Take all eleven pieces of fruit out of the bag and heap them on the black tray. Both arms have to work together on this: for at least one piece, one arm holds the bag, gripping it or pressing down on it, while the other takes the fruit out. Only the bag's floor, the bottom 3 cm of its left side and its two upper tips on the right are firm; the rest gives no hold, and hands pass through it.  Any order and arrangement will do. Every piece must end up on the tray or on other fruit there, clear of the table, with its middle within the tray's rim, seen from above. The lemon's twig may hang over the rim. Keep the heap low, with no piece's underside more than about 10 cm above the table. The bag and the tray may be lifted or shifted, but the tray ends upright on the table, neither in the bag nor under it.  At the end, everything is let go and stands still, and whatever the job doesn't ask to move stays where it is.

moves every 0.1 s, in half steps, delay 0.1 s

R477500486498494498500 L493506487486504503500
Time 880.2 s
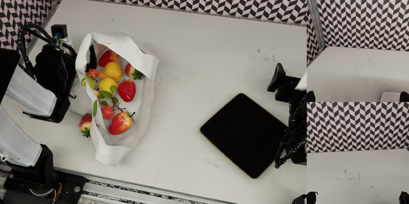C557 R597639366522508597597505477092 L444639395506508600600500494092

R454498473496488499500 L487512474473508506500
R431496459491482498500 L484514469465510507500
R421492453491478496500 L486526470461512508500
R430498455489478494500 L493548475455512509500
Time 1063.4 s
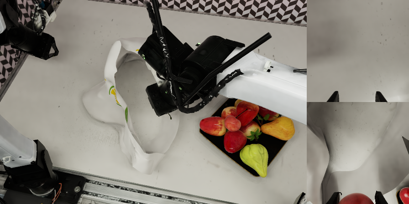C557 R507637337478592532590506544038 L424646391518587545593500463040

R573478485501526494500
R575480489501526496500
R583486487499528494500
R598490482496532493500
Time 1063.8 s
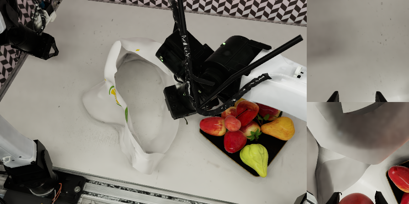C557 R518634332484594530594506533038 L424646391518587545593500463040

R577488489501526494500
R575492489501524494500
R581498488498524492500
R597504485496530491500
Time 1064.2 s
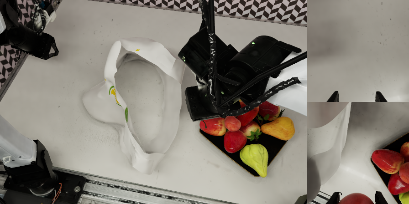C557 R529634330489595528598505520038 L424646391518587545593500463040

R577498489499522494500
R573504487499522494500
R577510489499522494500
R591520486495526493500
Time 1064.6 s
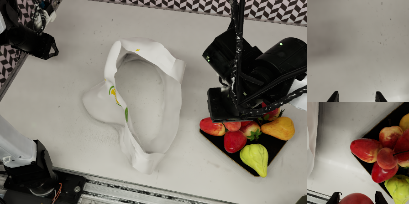C557 R541634327495597525600503507038 L424646391518587545593500463040

R569512488497518495500
R565514489497516495500
R567520491497516495500
R583530487495520495500
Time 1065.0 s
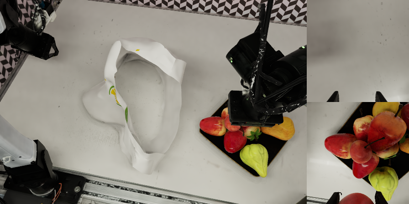C557 R553638325500598521600501493038 L424646391518587545593500463040

R566520493499514494500
R562520492499510494500
R558522494499508494500
R564528495499508494500
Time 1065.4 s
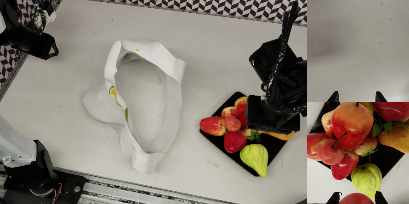C557 R564642323504599517598499481038 L424646391518587545593500463040

R557522499501508496500
R535512503
R528508507505498497500
R526508507505498495500
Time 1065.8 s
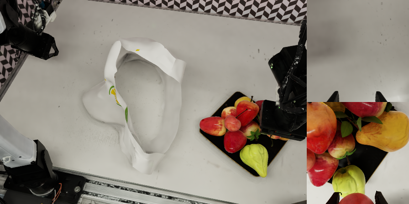C557 R572646322506599513597497474038 L424646391518587545593500463040

R527510505505500495500
R525508503505498495500
R523506504505498495500
R524504505505498495500
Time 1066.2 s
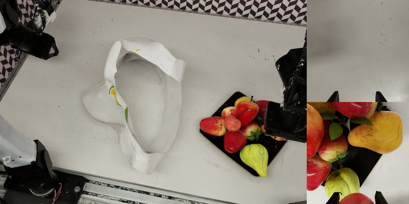C557 R575648321507599512596497472038 L424646391518587545593500463040

R524506505505498495500
R523506504503500495500
R517504503503498495500
R511500504505496497500
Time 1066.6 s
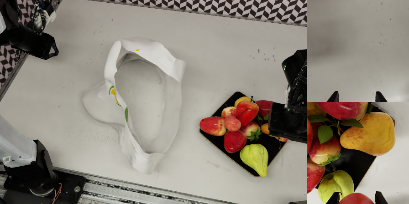C557 R578649321508599512595496471038 L424646391518587545593500463040

R507500505505496497500
R507500505505496497500
R507500505505496497500
R507500505505496495500
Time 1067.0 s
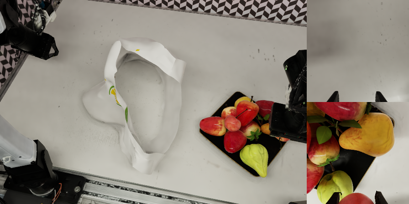C557 R578649321507599512596497471038 L424646391518587545593500463040

R507498503503498495500
R505498503
R505498503
R504500501
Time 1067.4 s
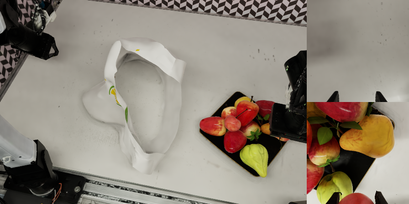C557 R578649321507599513596497472038 L424646391518587545593500463040

hold
hold
hold
hold
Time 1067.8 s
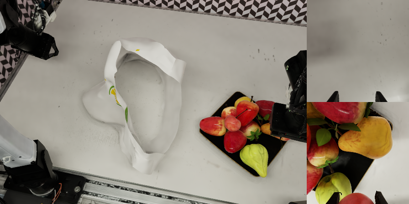C557 R579649322508599514596496472038 L424646391518587545593500463040

hold
hold
R497502527508496509500
R494506552515490515500
R489512580523486524500
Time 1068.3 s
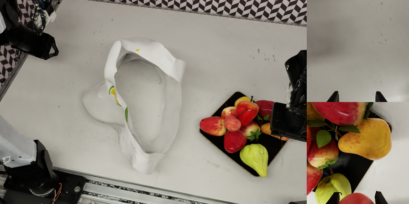C557 R580649323508598515596496472038 L424646391518587545593500463040

R480518596526480529500
R478516584524480526500
R477534570520482520500
R479552557518486517500
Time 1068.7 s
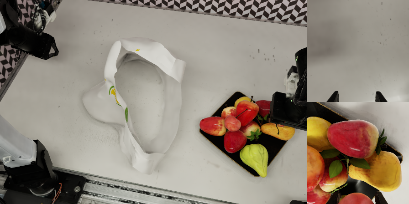C557 R579652334498597525597508477038 L424646391518587545593500463040

R482556540513490514500
R488548531510494510500
R493524524509496506514
R499516515505498503512
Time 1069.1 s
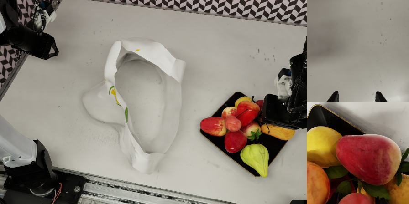C557 R577659338490595530597515482040 L424646391518587545593500463040

R502512508500498502508
R502514500
R502512498
R502512498
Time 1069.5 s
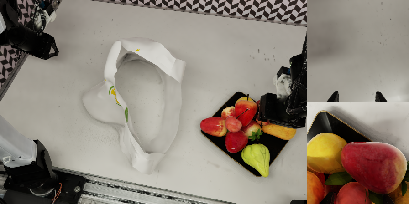C557 R577659340490594532597516484050 L424646391518587545593500463040

R503492493
R504470489
R506436468499494496505
R509404451504486491505
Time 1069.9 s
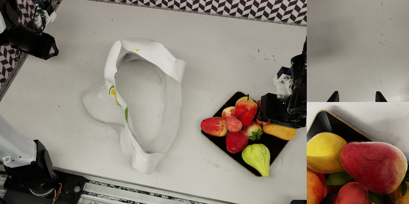C557 R577659339489594531597517484051 L424646391518587545593500463040

R498382437511474485531
R486376431515462483529
R469386427513456481524
R456396423510452480510
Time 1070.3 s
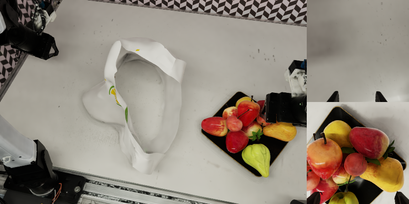C557 R578643332492593537599510495084 L424646391518587545593500463040

R451410428509458482506
R456418435507466484500
R474444454504482489500
R493466473501492494500
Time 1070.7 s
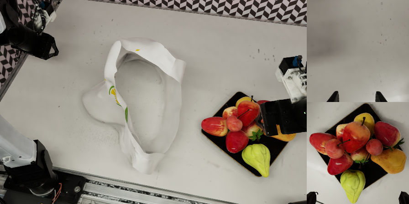C557 R570630323491591540598502519091 L424646391518587545593500463040

R503482485
R501482494
R497480496
R498480498506500501500
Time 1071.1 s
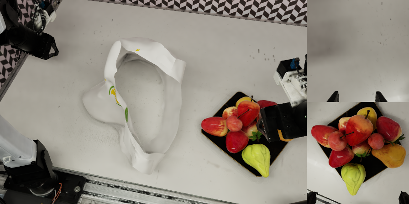C557 R570629320492592537598500521091 L424646391518587545593500463040

R498480500506502501500
R496486501
R496490501
R498496500
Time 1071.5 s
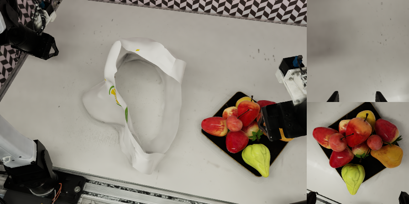C557 R569627320493592539598499521091 L424646391518587545593500463040

hold
hold
hold
hold
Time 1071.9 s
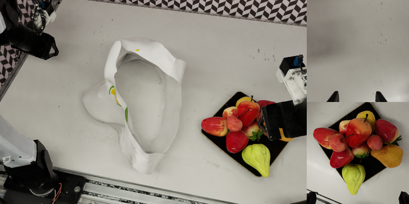C557 R569627320493591540598499520091 L424646391518587545593500463040

hold
hold
hold
hold
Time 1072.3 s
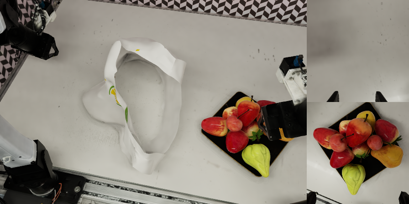C557 R569627320493591540598499520091 L424646391518587545593500463040

hold
hold
hold
hold
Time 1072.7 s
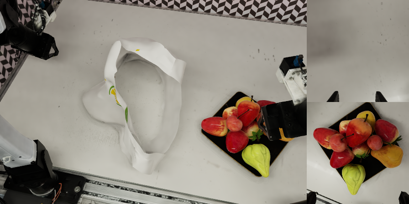C557 R569627320493591540598499520091 L424646391518587545593500463040

done
